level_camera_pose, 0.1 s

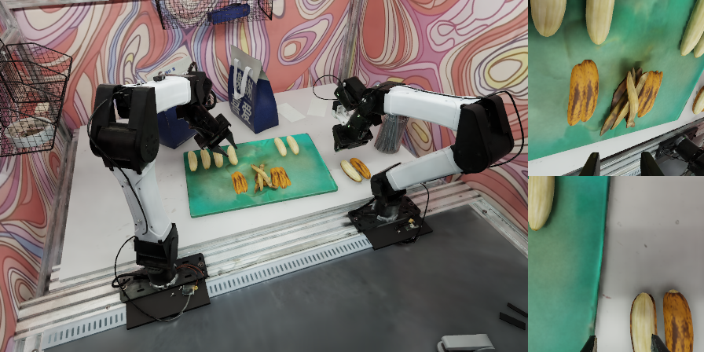R 235 608 799, -13 91 40, 95 0 30, 39. L -104 574 748, 48 86 16, 76 -50 42, 30. Camera 709, -1 67 74, 100 1 0
R559652450487591540595500530039 L474644437548586516576450542030

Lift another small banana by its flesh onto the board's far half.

R563653446486592537594500535040 L474642440555580523570441540031
